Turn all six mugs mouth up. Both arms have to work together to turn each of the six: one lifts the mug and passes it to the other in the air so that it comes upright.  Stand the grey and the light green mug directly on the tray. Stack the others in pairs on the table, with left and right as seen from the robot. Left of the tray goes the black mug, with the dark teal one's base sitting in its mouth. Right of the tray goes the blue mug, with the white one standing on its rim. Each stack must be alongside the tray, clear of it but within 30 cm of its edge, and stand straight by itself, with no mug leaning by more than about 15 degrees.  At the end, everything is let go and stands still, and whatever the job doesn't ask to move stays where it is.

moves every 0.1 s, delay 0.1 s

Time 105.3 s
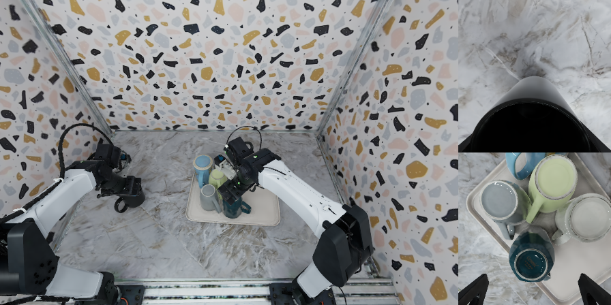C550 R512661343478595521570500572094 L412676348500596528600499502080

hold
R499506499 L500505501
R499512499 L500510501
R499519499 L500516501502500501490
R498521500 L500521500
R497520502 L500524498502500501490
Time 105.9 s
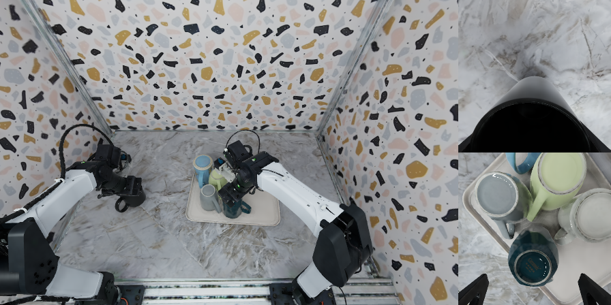C550 R512665341479596520569501572094 L412678349500596529600499502080

R496520504502501502500 L499520500
R496521505503501503500 L499515503503500501490
R496522504503501503500 L499511503503500501490
R496523504503501503500 L499508503
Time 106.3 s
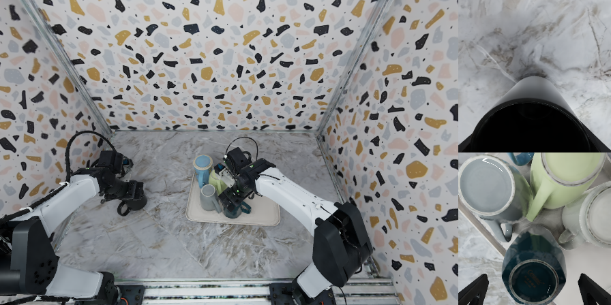C550 R512672341479596520569500572094 L413682348500595530600499502080

R495521505504501504500 L499508500
R495514506504501503500 L499507499
R495507505503501503500 L499507498
R495501506502501503500 L499507498
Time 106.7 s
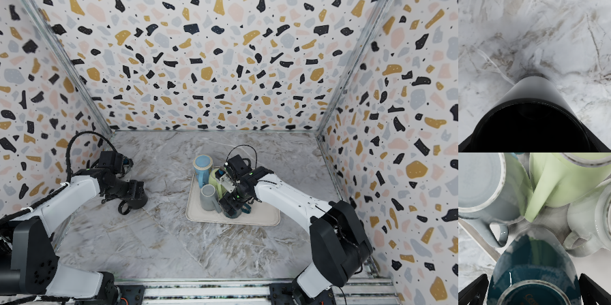C550 R512679340478595521569500572094 L413683349500595532600499502080

R497501504 L499507498
R498502502 L499506498
R499502502 L499504499
R500503501500501501460 L499503499500500500516
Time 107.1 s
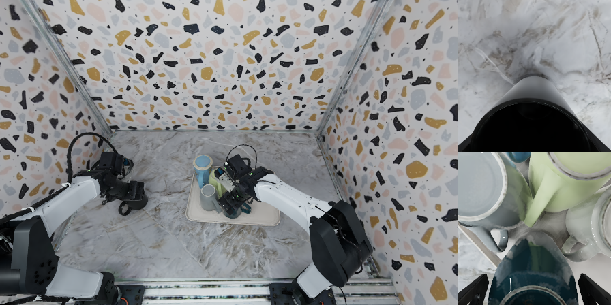C550 R511678342476594523569500572094 L413684349500595532600499502080

R500503500500501500460 L500502499500500500516
R501503499500501500460 L500502498499500500514
R501503499499501500460 L500502497
R501503499499500500460 L500502496
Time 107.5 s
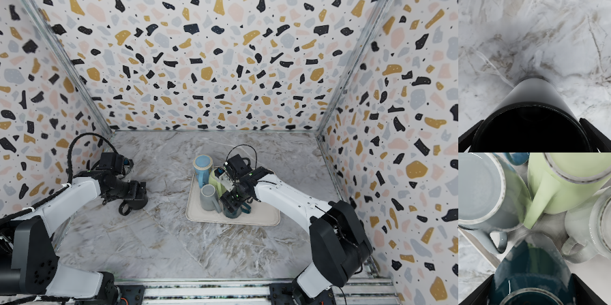C550 R511678342476594524570499572075 L413684350500594534600499502094

R501503499499500500460 L500502496
R501496499 L500494496
R501489499 L500485496
R505479498500502502490 L500470496499500498500
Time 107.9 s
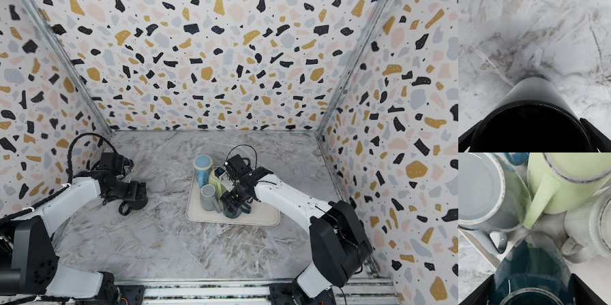C550 R511678342476594524570499572075 L413684349500595532600499502094

R509468497500504505490 L501455498501499497500
R512458496500507510490 L507447494503496491500
R512448497502510516490 L512444488504494485500
R506441499504511522490 L520453483505493480500
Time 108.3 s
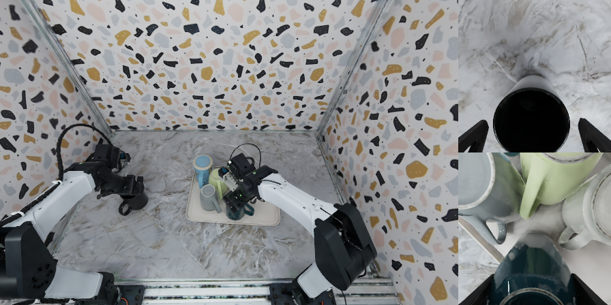C550 R514677341477595521572502569075 L413675350501594533600498503094

R500442499504511526490 L525461482505493477500
R495449497503510527490 L532469483505494475500
R491454497501509528490 L536473485505494474500
R486454499502508529490 L540478486505496474500
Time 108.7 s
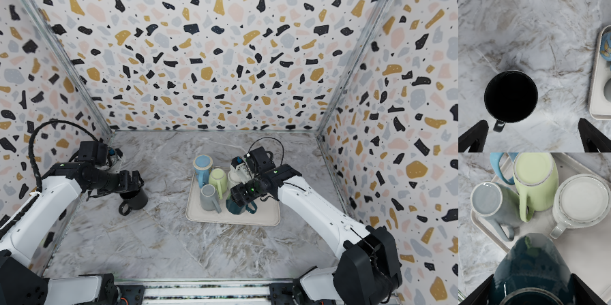C550 R518664341464589528580515558075 L419663346516590540597479509094

R482451502503508530490 L543480487506497474500
R479449505504507531490 L547480491508499474500
R477448506505506532490 L547478494509499473500
R476449507504505533490 L547478497510500473500
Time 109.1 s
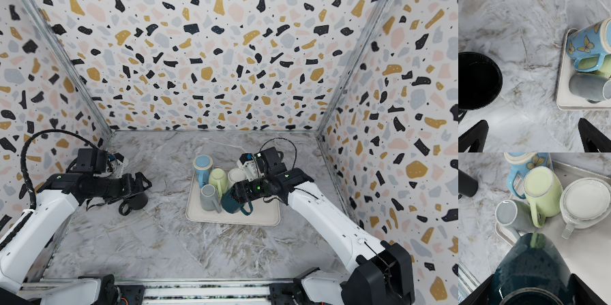C550 R516657339447580530581537546075 L431659341536582544589455512094

R475450507504505534490 L547477499510501472500
R474449507504504534490 L547477499510502472500
R473448508504503534490 L546475500510503472500
R473447509503502534490 L544474501510503472500
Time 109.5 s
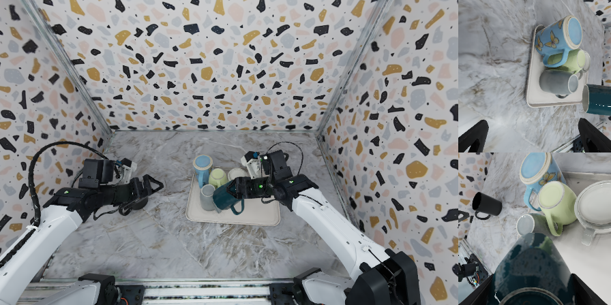C550 R512654340433567531574558535075 L444657338554569548575435509094

R474446509503502535490 L543472501510503472500
R475447509503501534490 L540472501510504472500
R475448508502501534490 L538470501510504472500
R477448508502500533490 L535468501510505471500
